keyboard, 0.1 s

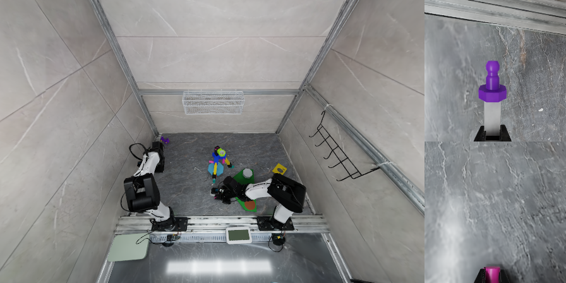R 32 894 270, -70 71 0, -1 0 100, 13. L -361 791 425, -31 94 12, -10 -16 98, 12. Camera 910, 0 76 65, 100 0 0

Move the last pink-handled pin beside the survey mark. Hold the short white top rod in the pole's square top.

R> a1 r2 x13 L> x12
